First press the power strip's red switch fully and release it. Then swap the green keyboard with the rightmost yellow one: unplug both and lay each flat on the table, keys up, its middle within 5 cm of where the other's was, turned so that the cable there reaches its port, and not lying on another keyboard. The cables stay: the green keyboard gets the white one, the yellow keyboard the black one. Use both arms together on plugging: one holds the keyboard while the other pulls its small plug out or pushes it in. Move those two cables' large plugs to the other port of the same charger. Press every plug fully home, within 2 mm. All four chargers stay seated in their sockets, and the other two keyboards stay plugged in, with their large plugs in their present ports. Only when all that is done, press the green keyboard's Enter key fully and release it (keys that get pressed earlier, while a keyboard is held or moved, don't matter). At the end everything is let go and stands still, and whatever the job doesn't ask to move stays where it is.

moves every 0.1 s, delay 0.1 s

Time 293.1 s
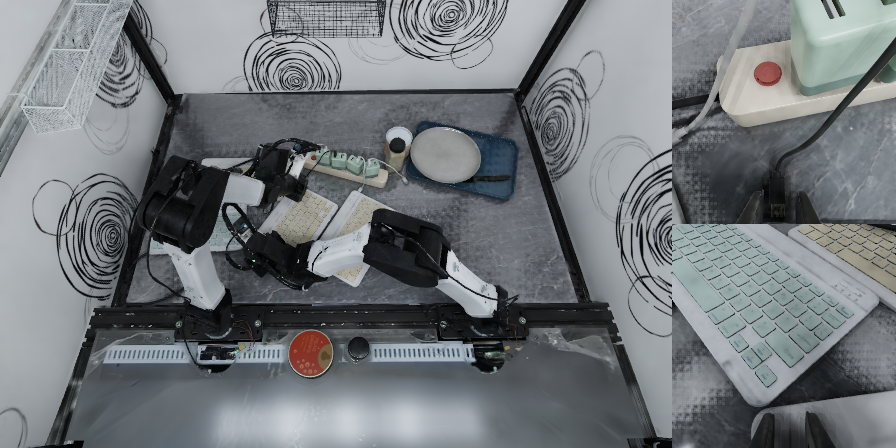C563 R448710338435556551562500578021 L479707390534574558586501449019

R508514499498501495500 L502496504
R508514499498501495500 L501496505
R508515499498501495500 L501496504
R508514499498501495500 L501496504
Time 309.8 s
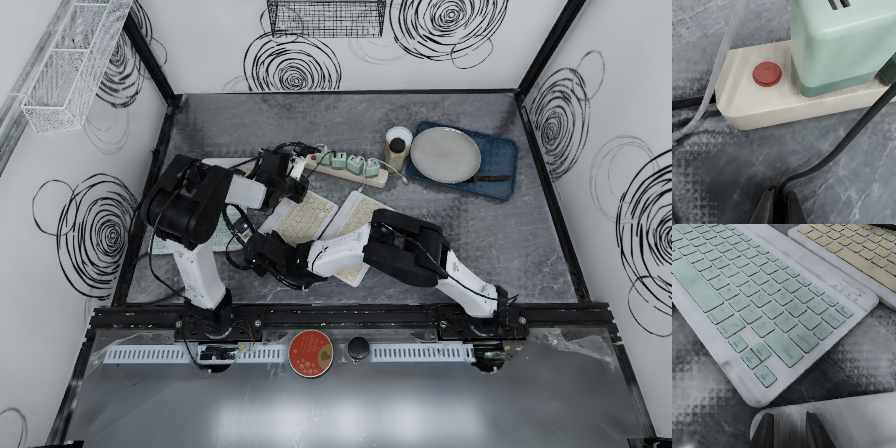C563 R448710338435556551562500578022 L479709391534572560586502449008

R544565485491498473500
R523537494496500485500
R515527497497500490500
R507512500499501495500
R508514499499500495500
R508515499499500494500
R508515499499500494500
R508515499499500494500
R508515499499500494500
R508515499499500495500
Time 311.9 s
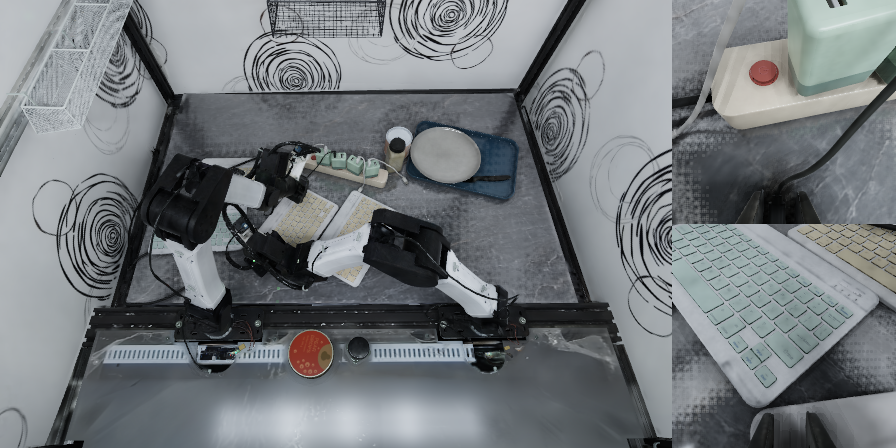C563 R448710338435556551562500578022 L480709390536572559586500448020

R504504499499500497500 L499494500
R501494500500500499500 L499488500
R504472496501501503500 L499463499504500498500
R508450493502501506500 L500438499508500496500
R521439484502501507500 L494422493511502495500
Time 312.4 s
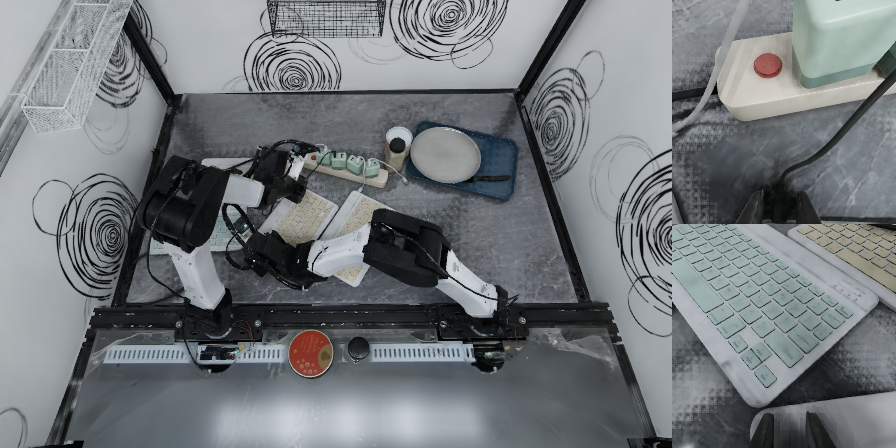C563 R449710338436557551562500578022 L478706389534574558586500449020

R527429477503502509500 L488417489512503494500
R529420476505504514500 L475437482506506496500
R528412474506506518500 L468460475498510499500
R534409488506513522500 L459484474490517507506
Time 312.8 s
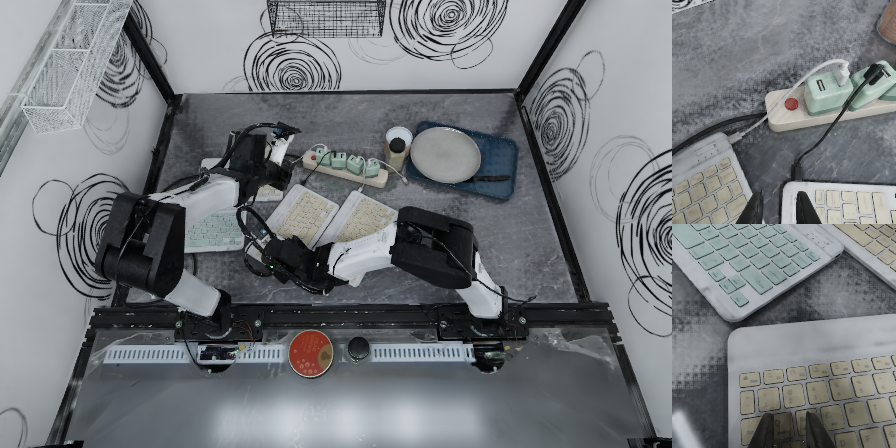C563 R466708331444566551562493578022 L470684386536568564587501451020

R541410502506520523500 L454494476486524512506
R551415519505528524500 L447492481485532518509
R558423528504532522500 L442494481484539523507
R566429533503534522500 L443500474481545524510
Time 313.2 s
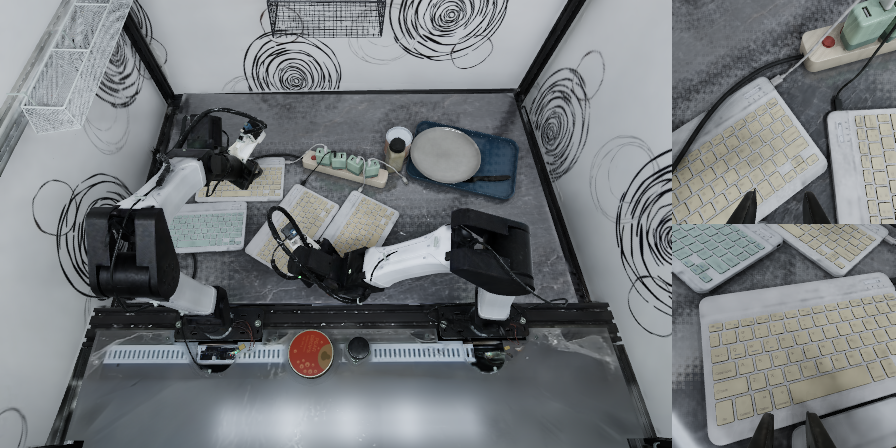C563 R485697329452564560573492567022 L449682382531583547580504440029

R572432537503535521500 L445503467479549523507
R576437536503533521500 L448502452472551519510
R576441535504530521500 L449500439466552517506
R575441537508526523500 L440505461474547522508
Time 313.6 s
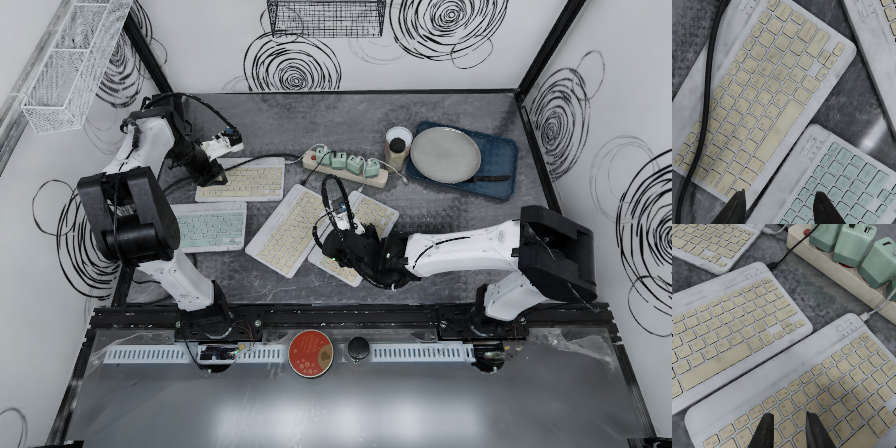C563 R511689339472563572591494540022 L428683376522597514550501414041

R572440539512524524500 L430511488486543528505
R571443540516520521500 L438519503494535521505
R570446541518516518500 L449524508497527514500
R568453540518512513500 L465528508498518506500
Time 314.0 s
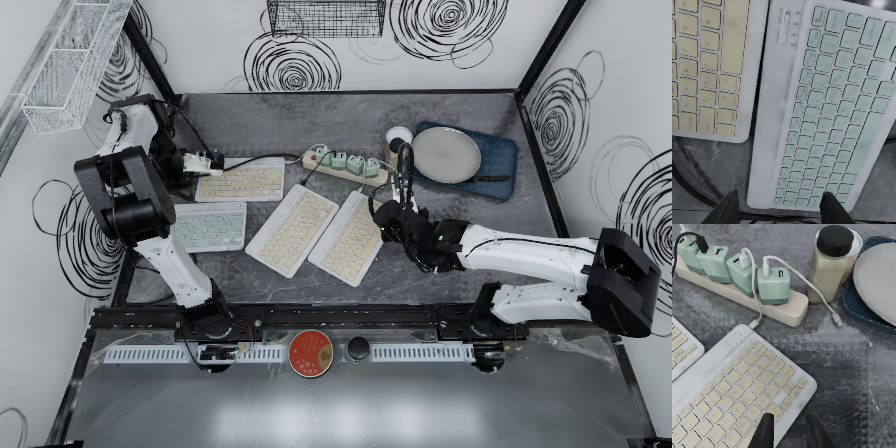C563 R541683350490560579599499513022 L410689368502599489518489402049

R563455541518509510500 L475531509500512501500
R556456540518505508500 L483528509501508499500
R553457540518503505500 L487526508501505499500
R550458536517501504500 L494518507502504499500
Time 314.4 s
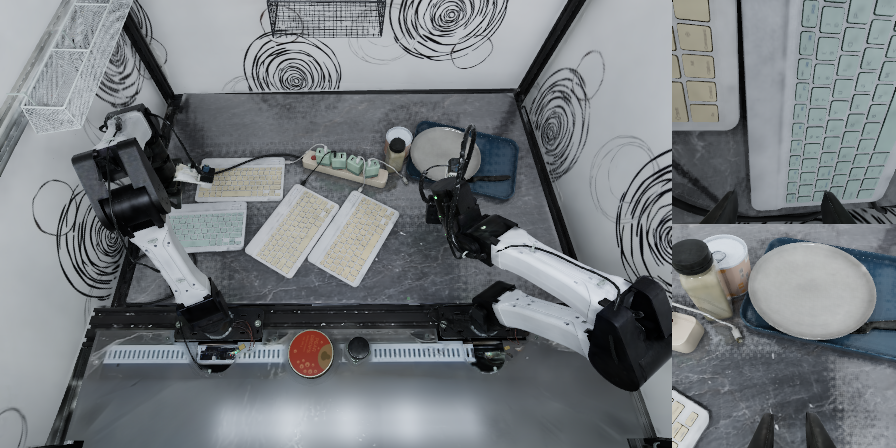C563 R571685359508561579600497492022 L401697368499599484508484402049

R549457534517499503500 L498511507503503499500
R545459530516498502500 L501505508503503500500
R542463528514497501500 L501503508503502500500
R529461527515496500500 L502503507503502500500
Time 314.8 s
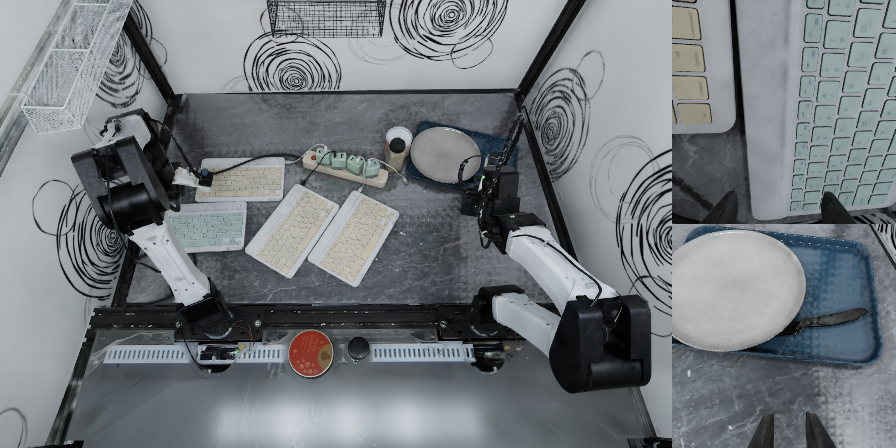C563 R593689362517567572598497480022 L400700368499599484507484402049

R519456528518495499500 L502503507503502499500
R506446531522494498500 L502503506
R500441532524494498500 L503502504
R497439533525495497500 L503502503
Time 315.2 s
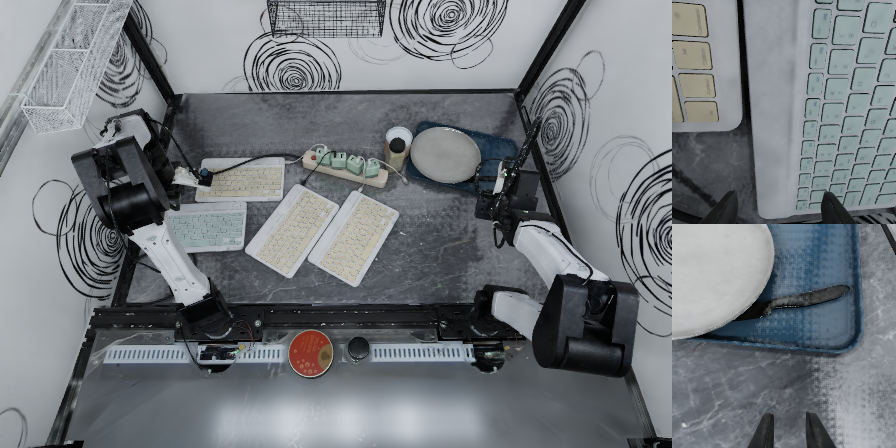C563 R601694360515573566598498480022 L399700369498599486506486401049

R498439532525496497500 L503502502
R499441531525497497500 L503501500
R499441531525498497500 L502501500
R500445528523498497500
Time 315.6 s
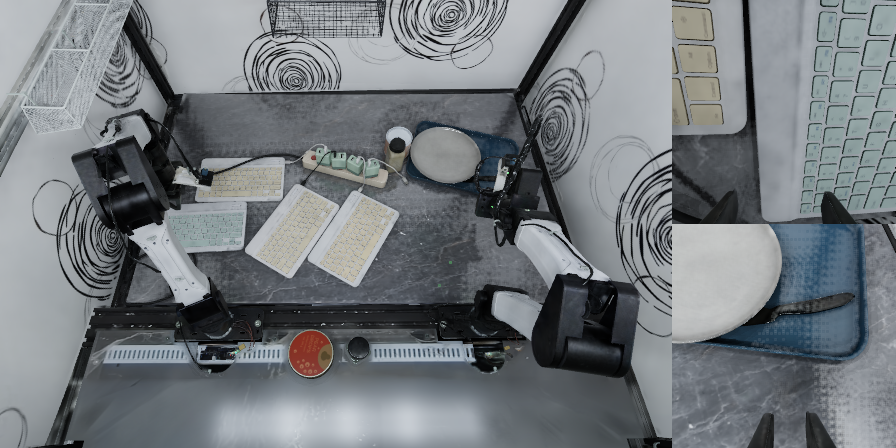C563 R600691362513571569598499482022 L400701370499599487505487401049

R501455522519499497500
R501471515513500498500
R500486509508500499500
R500493505505500499500
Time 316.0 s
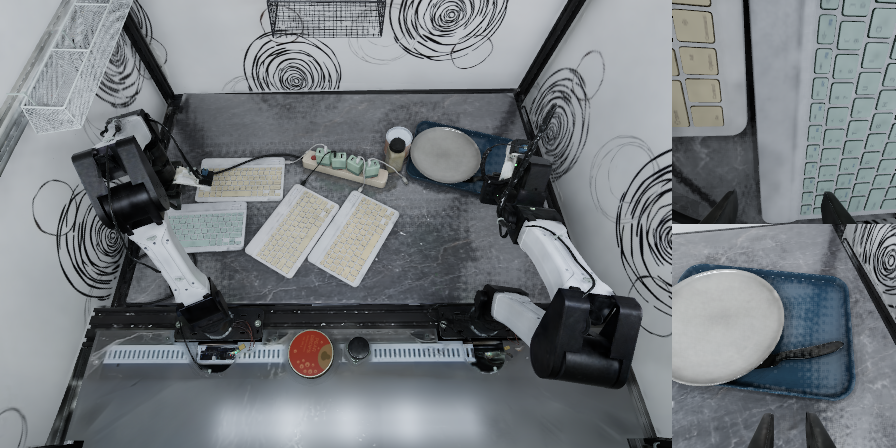C563 R601681368514560579598499483022 L400701370499599487505487401049

R500497503
hold
R500503499
R500504497
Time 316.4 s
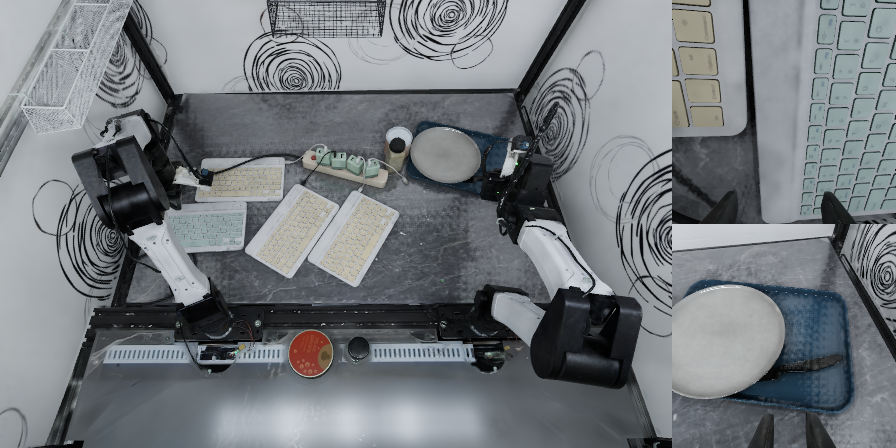C563 R601678369515556582599499483022 L400701370499599487505487401049

R500505497
R500506497
R500505497
R500504498
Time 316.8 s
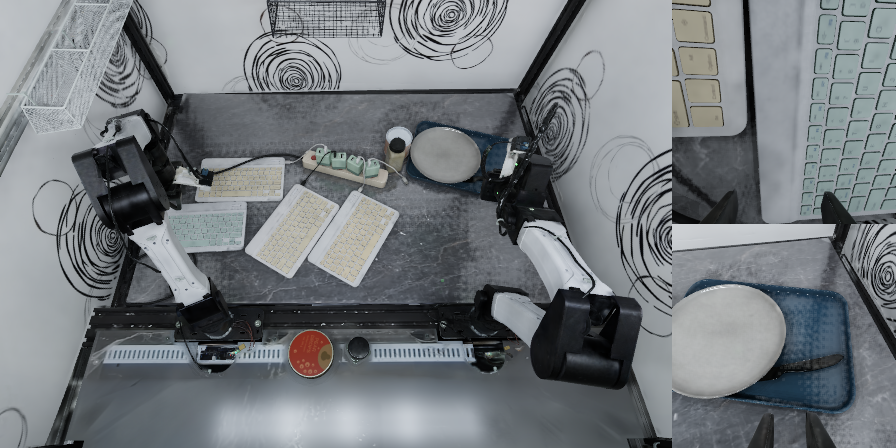C563 R601679369514556582599499483022 L400701370499599487505487401049

R500502499
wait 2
L500506499499500501500
L501512499
L501517499
L501519501499500502500
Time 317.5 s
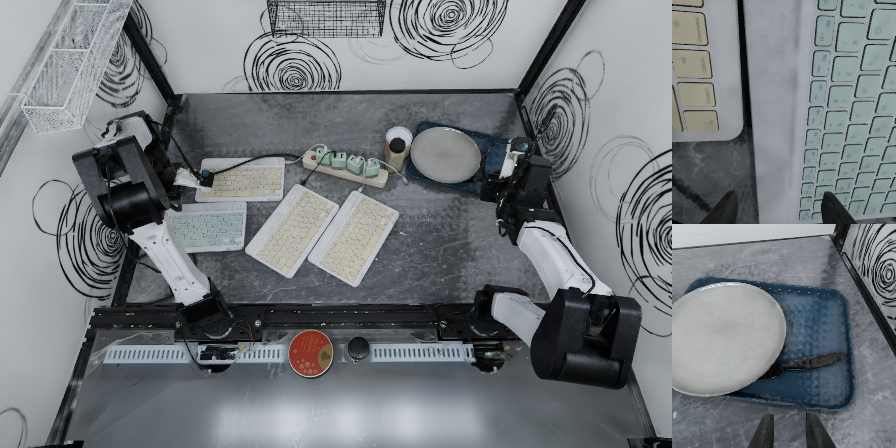C563 R601679369514556582599499483022 L400703369500599485505485401049

L499517504
L498515505
L497514504501500503500
L497514504501500503500
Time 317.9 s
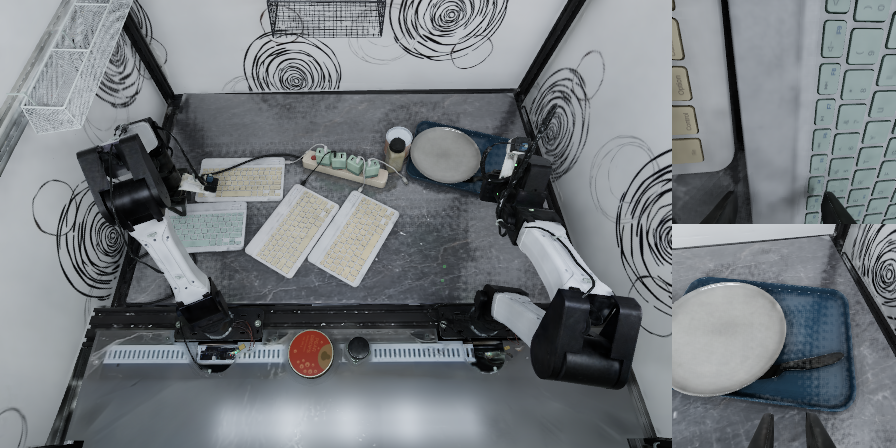C563 R601679369514556582599499483022 L401708369500599484504484401049

L497510504
L497506503
L497505503
L498506503
L498505503502500502488
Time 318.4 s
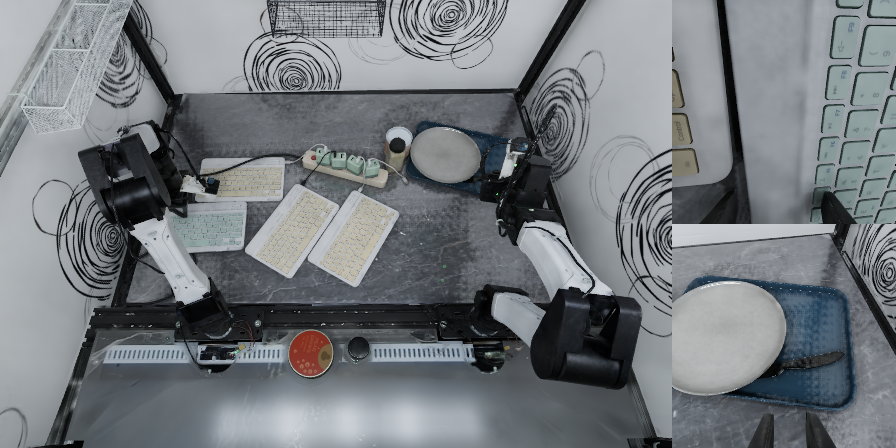C563 R600679369514556581599499483022 L401710369500599483504483401049

L498506503502500502488
L498505502501499502493
L498505503
L498505503
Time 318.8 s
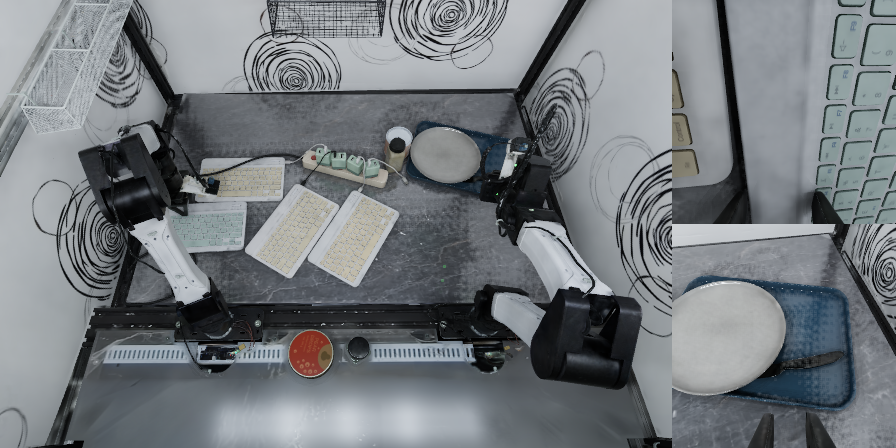C563 R601679369514556581599499483022 L401710369499599484504484401038

L498505503
L498505503501499502488
L498505503501499502488
L498505503502499501492
L499504502
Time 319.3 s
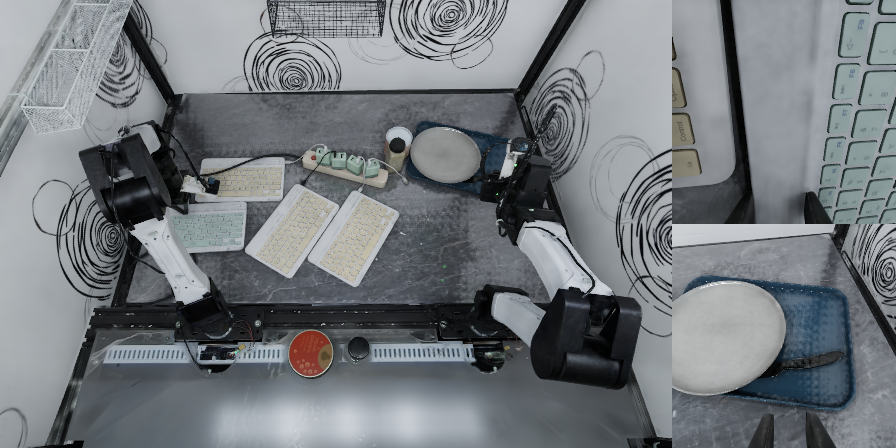C563 R601679369514556581599499483022 L401710369499599484504484401029

L499504501
L499504502
L499504501501499501485
L499504501501500501486
L499504501500500500488
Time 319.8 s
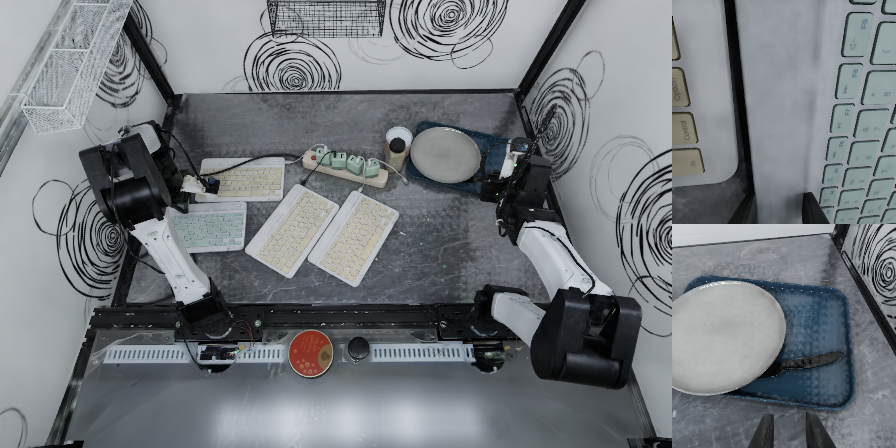C563 R601679369514556581599499483022 L401710369498599484504484401026

L499504501500499500488
L499504500500499500488
L499504501
L499504501
L501494496499500500490
L503484492497500499490
L503474491497500499490
L503464490497500499490
L501460496499500500490
L498458504502500501490
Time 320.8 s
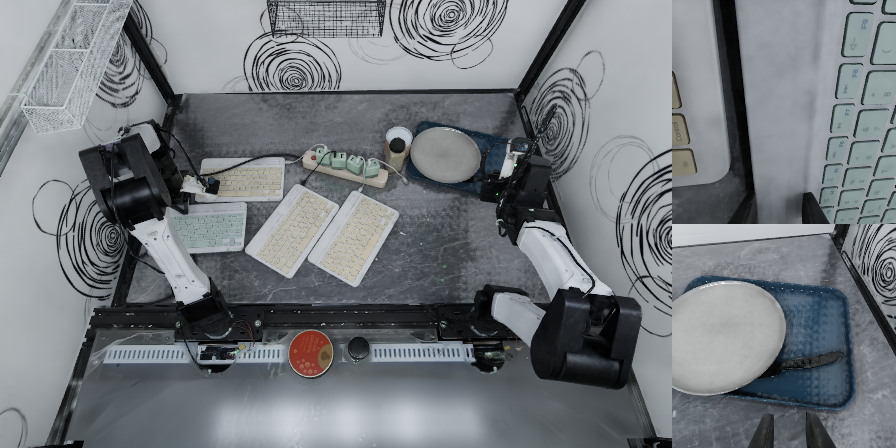C563 R601679369514556581599499483022 L401709368499598482504482402026

L498463504503500501490
L499468501
L501472496
L502473496
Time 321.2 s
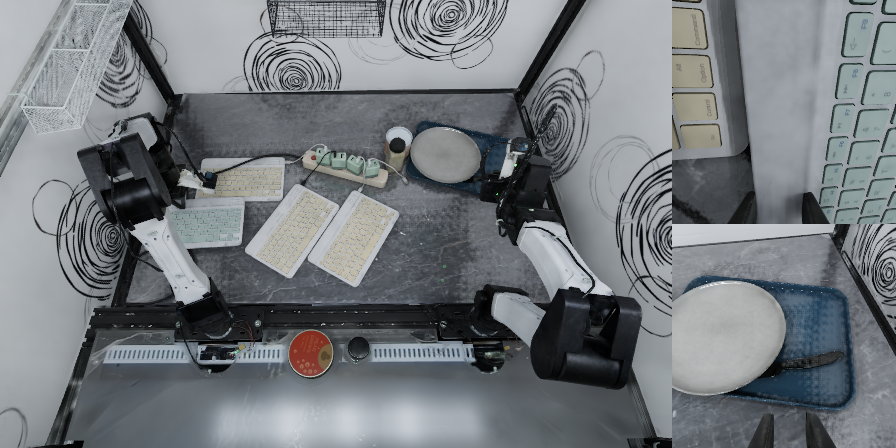C563 R601679369514556581599499483022 L400706370498599484504484401026

L502473497
L501473497
L501475497
L501482496
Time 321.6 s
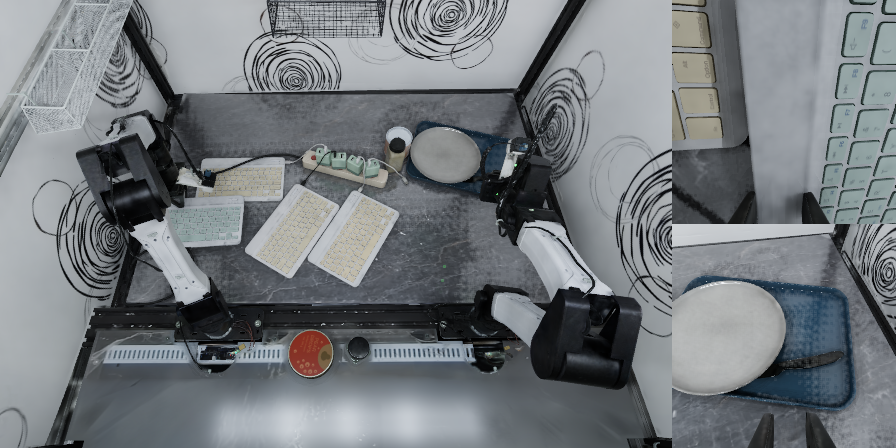C563 R601679369514556581599499483022 L400702370498599485504485401026

L502492496
L502500496
L502503498
L500503500
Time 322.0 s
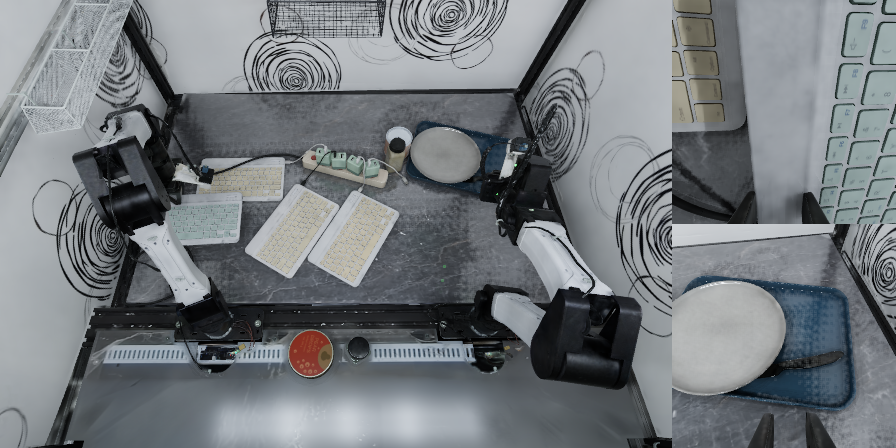C563 R601679369514556581599499483022 L400698369498599485504485401026

L500503501
L500503501
L500503501
L500503501
L500503501
L500503501
L500503501
L500503501
L506493500503498501490
L512483499506497502490
L526474492508495502490
L539465486510494502490
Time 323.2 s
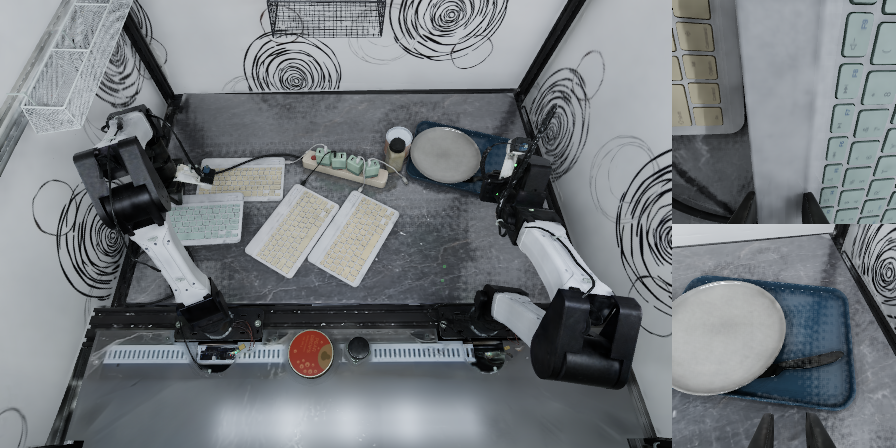C563 R601679369514556581599499483022 L402697369498599485505486401026

L555465481510489501490
L566471478509485499490
L578485476506479495490
L585494476503473492490
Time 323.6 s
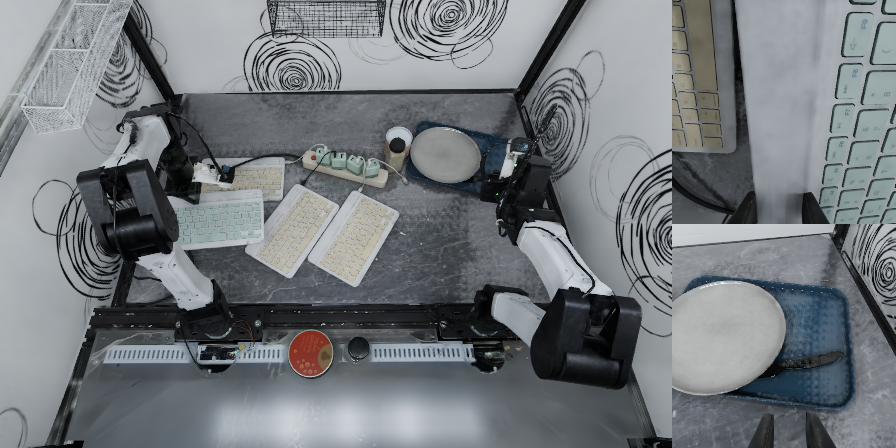C563 R601679369514556581599499483022 L419687363496600495511495401026

L588501477500467492490
L588504479499462493490
L587504480499458495490
L586503482499455496490
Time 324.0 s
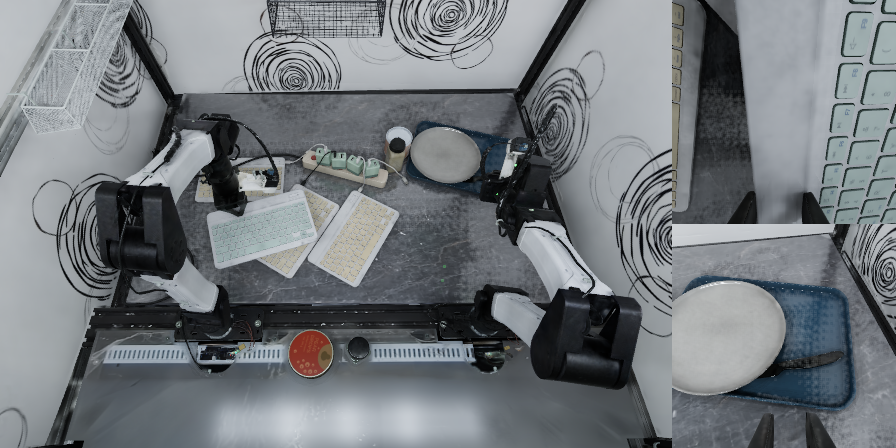C563 R601679369514556581599499483022 L447688354502600492531492405026

L586500484500453496490
L587497485502452496490
L587497485501451496490
L588496488501451496490
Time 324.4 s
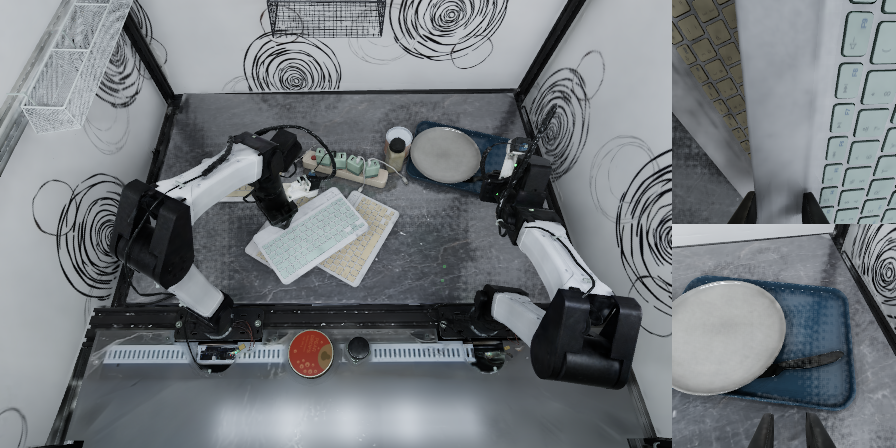C563 R601679369514556581599499483022 L474689345504600491561490421026

L590496492501450496490
L591497494502450496490
L590498495502452495490
L588500496503454495490
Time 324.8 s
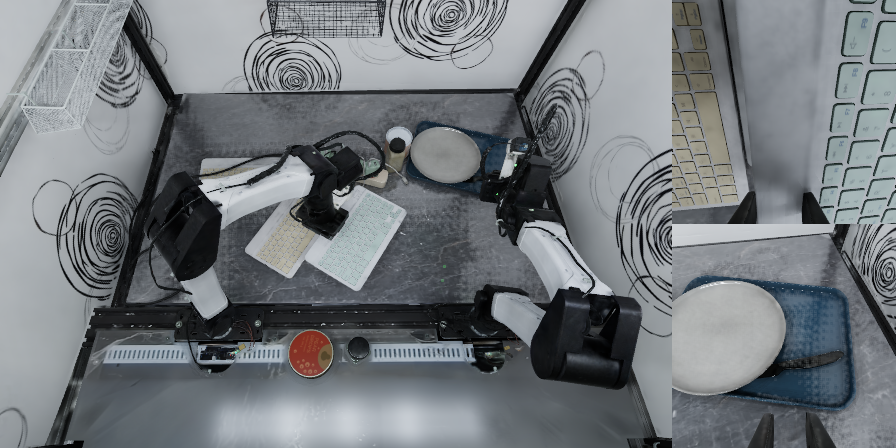C563 R601679369514556581599499483022 L500689338505599491586491450026

L584503500503457495490
L582506502504461495490
L577510505504465495490
L572512507505469496490
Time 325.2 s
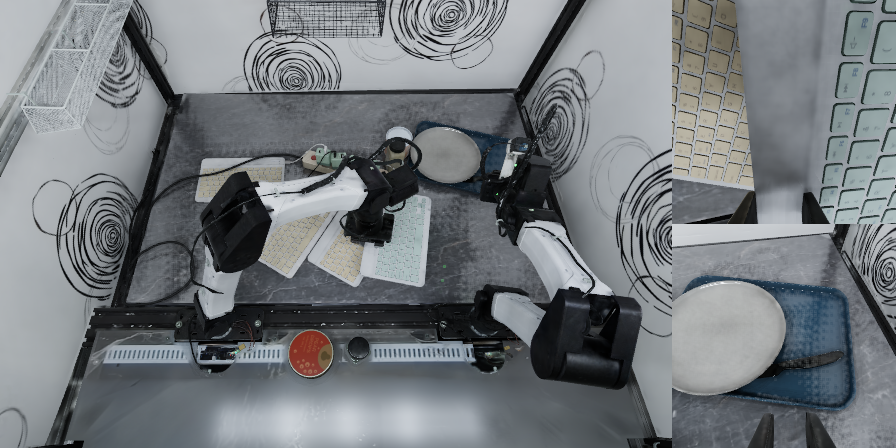C563 R601679369514556581599499483022 L525692332508599492598490483026

L566513508505473497490
L561513508505476497490
L549512507504480498490
L541511506504482499490
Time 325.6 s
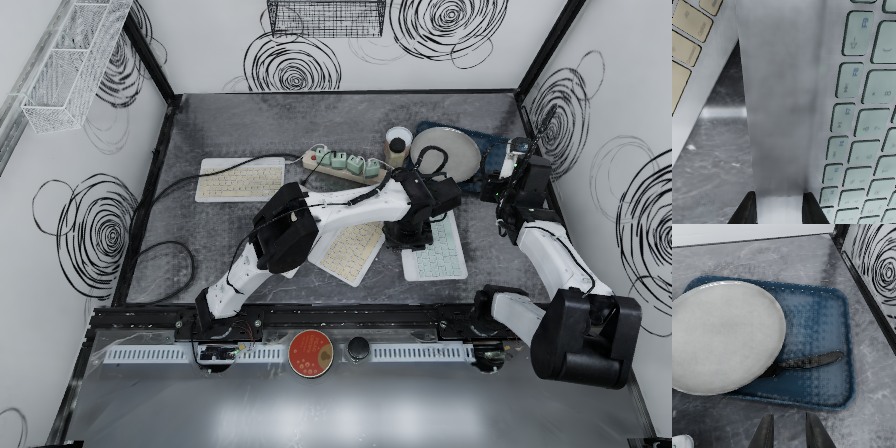C563 R601679369514556581599499483022 L547698332512599495599488505026

L529510506504486501490
L522510506504488502490
L511506506504492502490
L505503506504494501490
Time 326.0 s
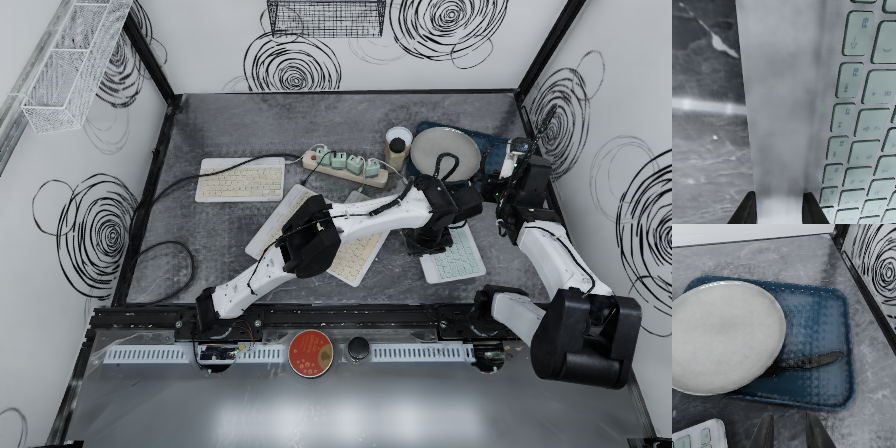C563 R601679369514556581599499483022 L556702331511599496598489517026

L501500507504496500490
L503498508505497499490
L505497509505498498490
L505498509505498499490
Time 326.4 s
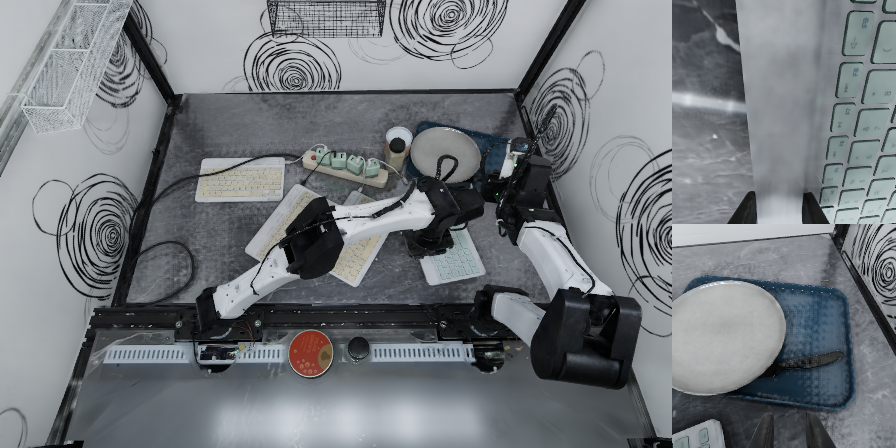C563 R601679369514556581599499483022 L556703330509599495598492520026

L505498508505499498490
L505498506504499498490
L503500504
L502500502
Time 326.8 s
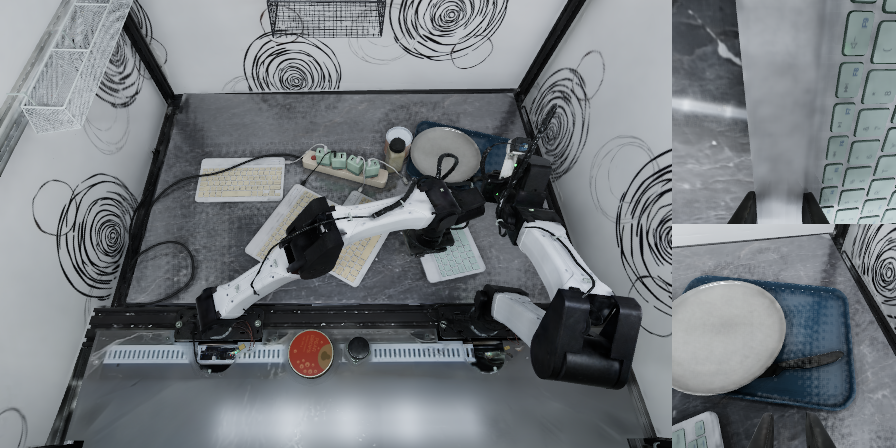C563 R601679369514556581599499483022 L556703332510600499597491521026

hold
hold
hold
hold
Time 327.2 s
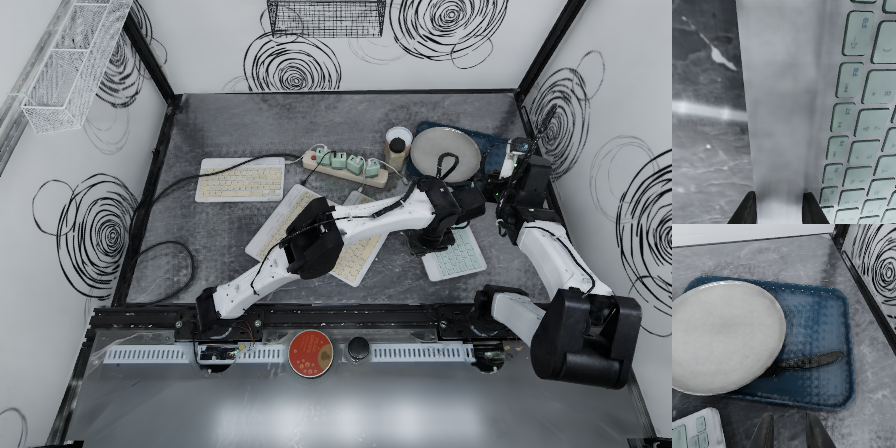C563 R601679369514556581599499483022 L557703333511599500597489521026

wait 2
L500498499
L500498499
L500498499
L504503503500501499490
L507508508501501497490
L507512510501501497490
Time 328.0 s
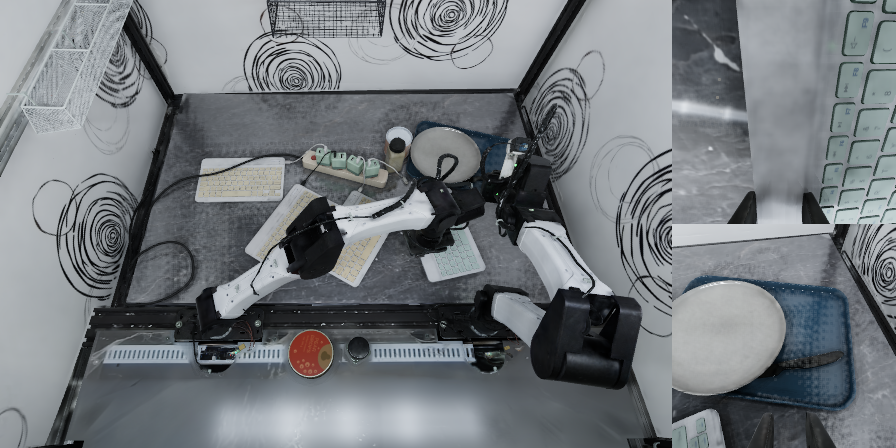C563 R601679369514556581599499483022 L557703333510599500597490521026

L506516511
L500520507500501501490
L495523506499501503490
L493522505499501503490
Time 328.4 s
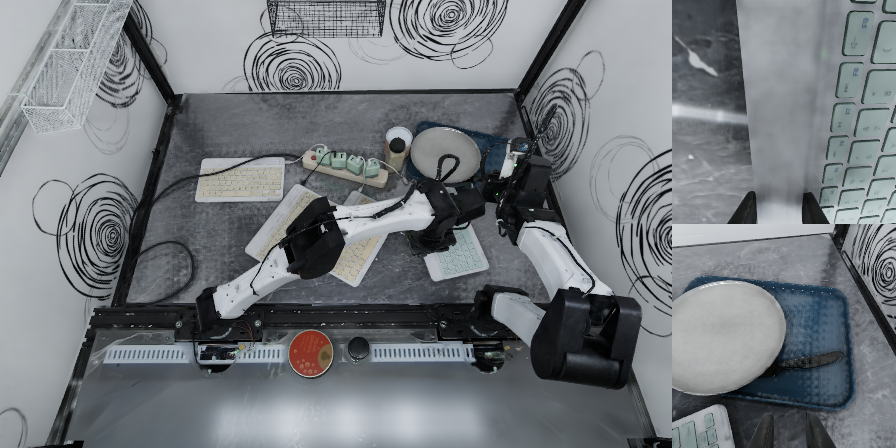C563 R601679369514556581599499483022 L559705333513599501597487521026

L494518505499501503490
L496510506499500502508
L499502506
L498502506500500500514
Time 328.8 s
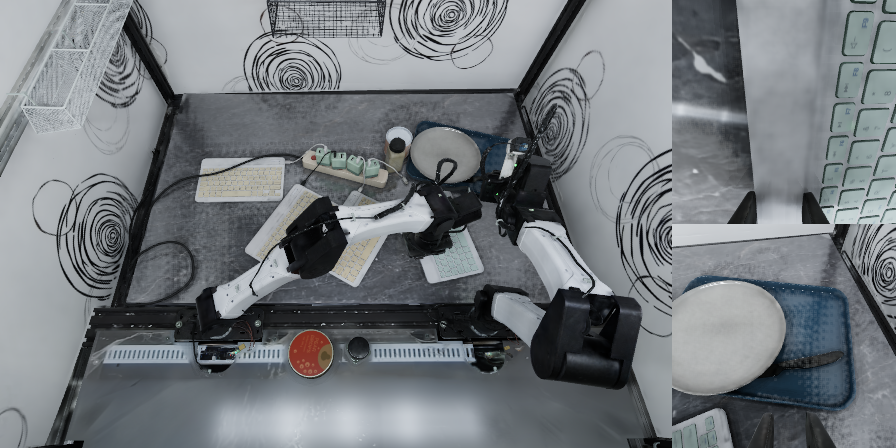C563 R601679369514556581599499483022 L557708333511599500597489521026

L497503506500500501507
L497503506
L495503505
L495503505
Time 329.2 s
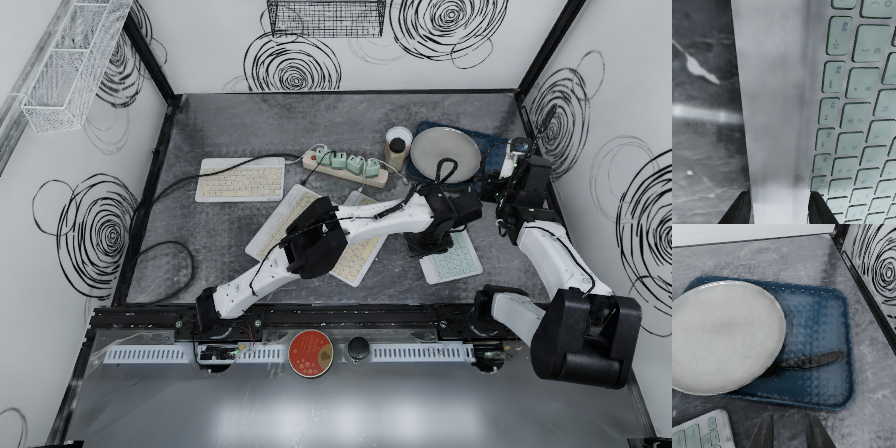C563 R601679369514556581599499483022 L558708333512599501597488521034

L495503505
L495503504
L496503502
L497503500
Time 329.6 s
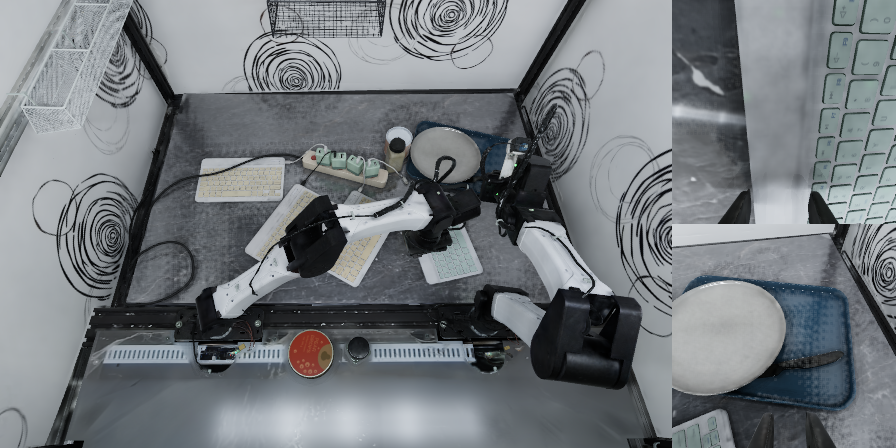C563 R601679369514556581599499483022 L557708335512599501597488521034

L498503498
L498502498
L499502499
L500502499
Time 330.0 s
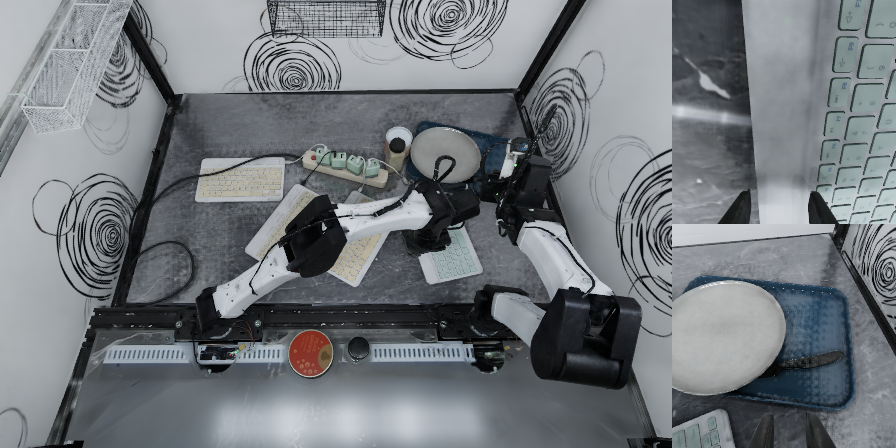C563 R601679369514556581599499483022 L556708335511599501597489521034

L501502499
L501502499
L500503499
L500503499
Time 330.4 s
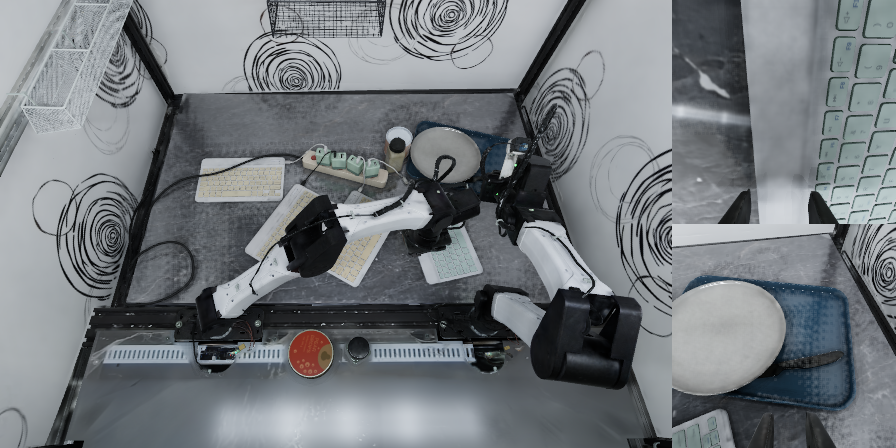C563 R601679369514556581599499483022 L557707335511599501597489521034

L500502499
L500502499
hold
hold
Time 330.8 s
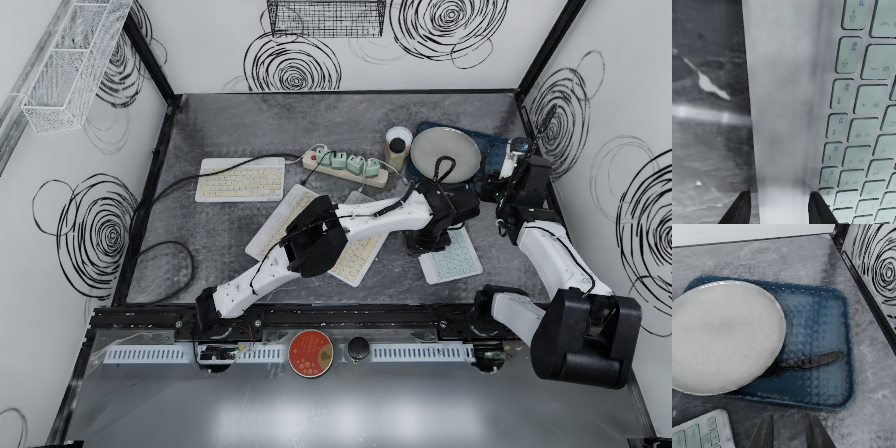C563 R601679369514556581599499483022 L556708335511599500597490521034

hold
L500496500
L500493500
L507465504503500492500
L514437507506501485500
L509427505510506479500
L504418504514511474500
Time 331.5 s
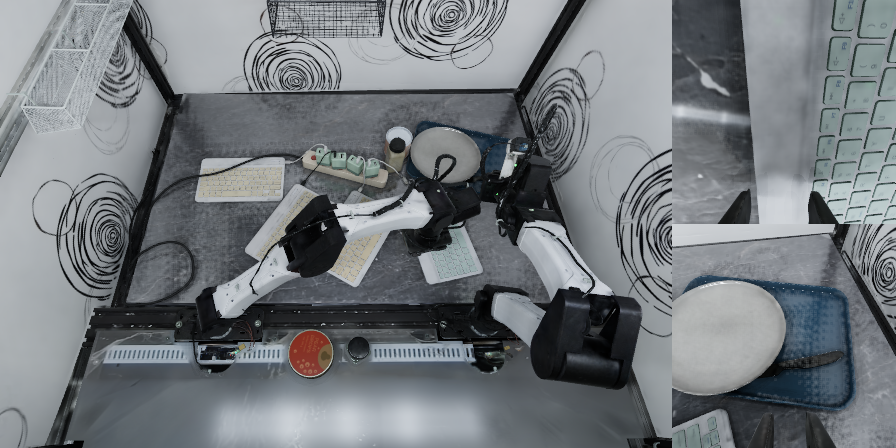C563 R601679369514556581599499483022 L557705335513599501597487520034

R493485511508496499500 L501432503517515472500
R486471521516493498500 L507451505518518471500
R466476524516483499500 L512470506520520471500
R450486521512476499500 L512477507520521472500
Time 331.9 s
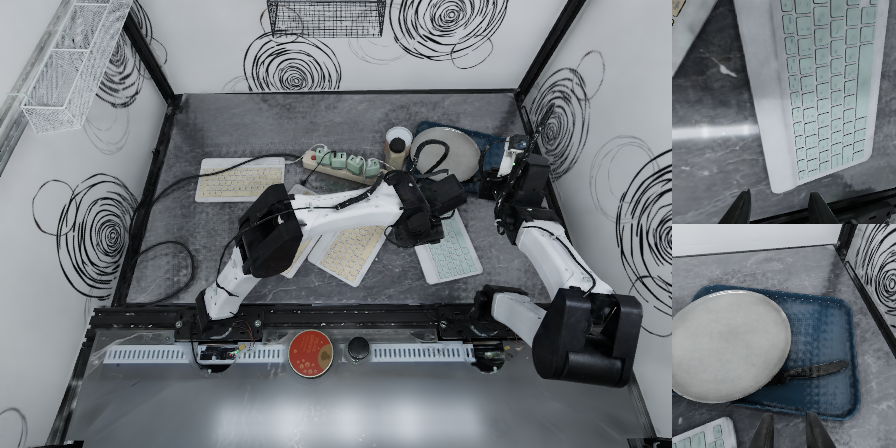C563 R598677372512552585599499486022 L552690334532594509594467505034

R435503517506470499500 L514473506523522472500
R428513514503467498500 L518463506525523471500
R432517514502471498500 L522459503530525471500
R439516515503475498500 L523460498533527473500
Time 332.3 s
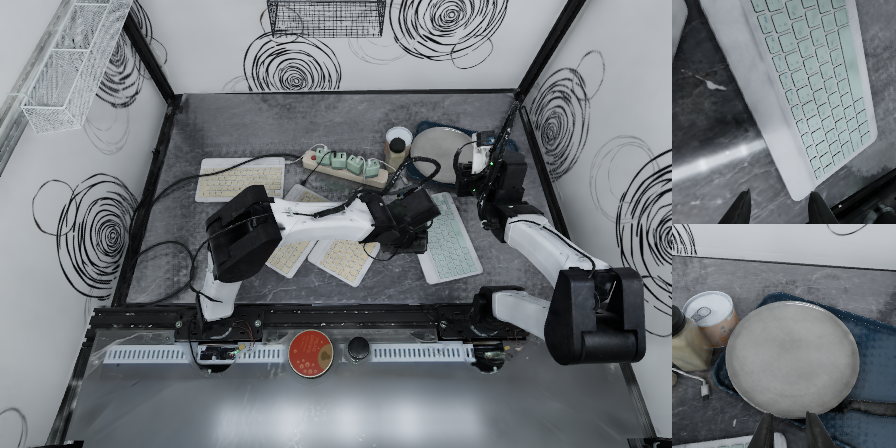C563 R580680377488549586599499515022 L550693333548586515587455479034

R447513517504482499500 L522466493538528477500
R453511520505486500500 L521470489542528481500
R462518516501491501500 L522471484544530482494
R470524514497496500500 L522469482545531482494
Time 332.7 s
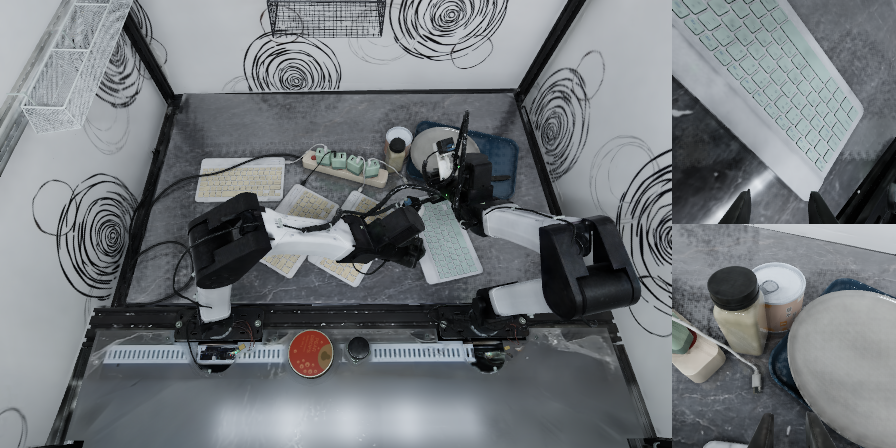C563 R563691379472554579594498535022 L551695329563575522571457444033

R479524510495499499500 L521463484545531480495
R484523507493501499500 L521458485544530479500
R492510508497503500500 L518467487538527484500
R497500508500503501500 L516479488532524489500
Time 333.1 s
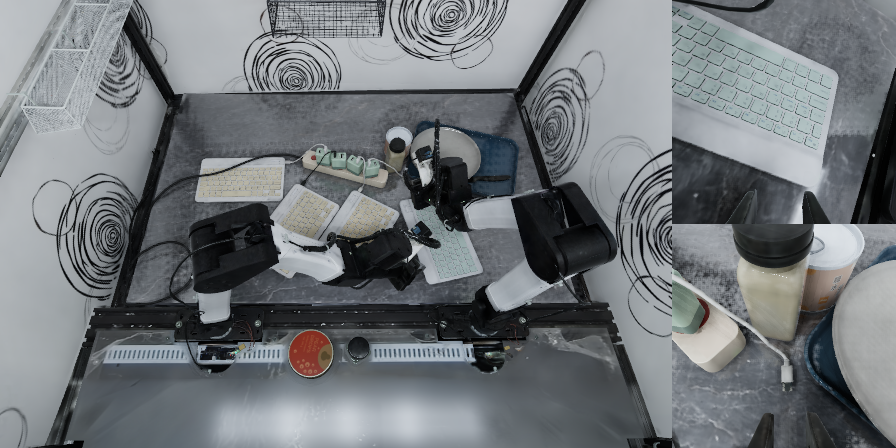C563 R556702379470562572592499539022 L553697322575562524546479414027

R500495507502503501500 L518493492523518494500
R500493507502502501500 L518508495515514499500
R499493507 L520513498509509500500
R499494507 L524506500505506497500
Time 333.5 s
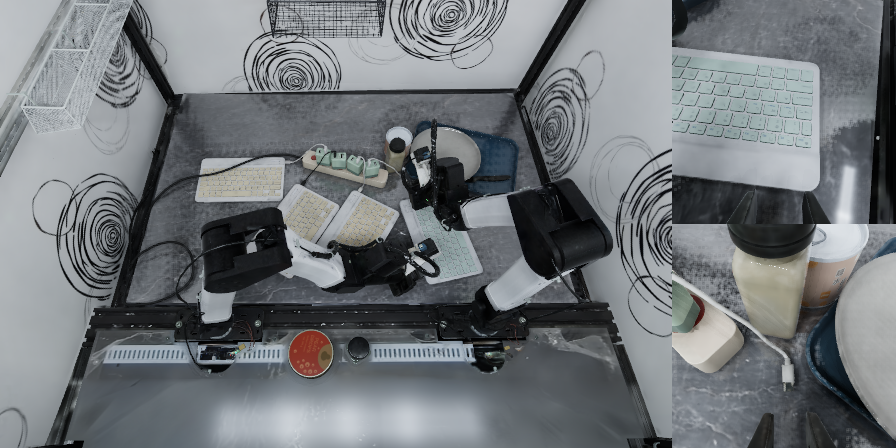C563 R556703380471563572593499538022 L555701321577559524531498405027

R499495506 L523492500503504494500
R499497503 L517485499502504492500
R499499502 L513481498502503492500
L512481497502503492500
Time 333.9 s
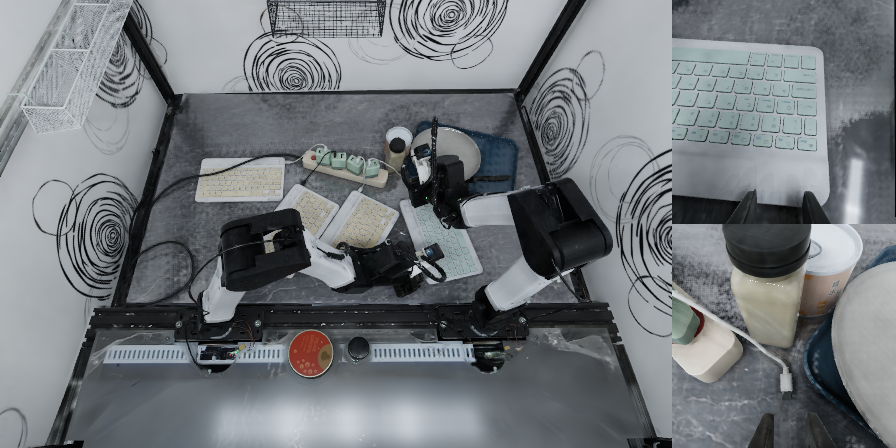C563 R556702381471562573593500537022 L558705321576561523529501404027

L512481497502503492500
L512481498502503492500
L511482498501503492500
L509484499501502494500
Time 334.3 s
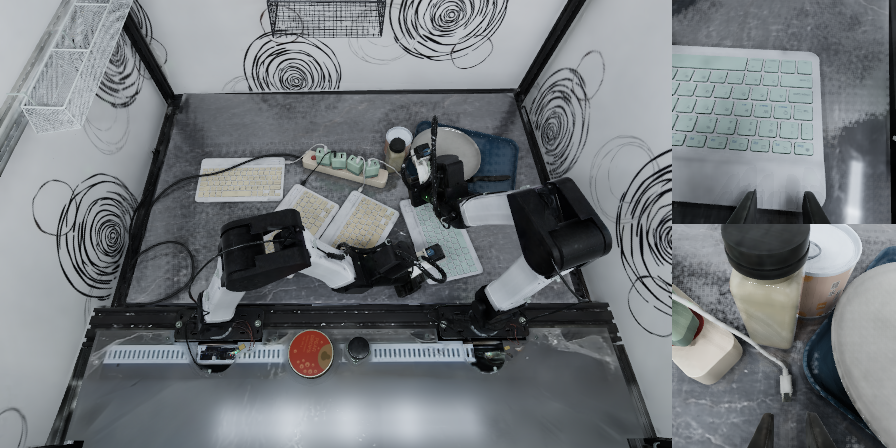C563 R555702381471562573593500537022 L559704321577559523527501404027

L506489499500501496500
L503492500
L501495499
L500497500
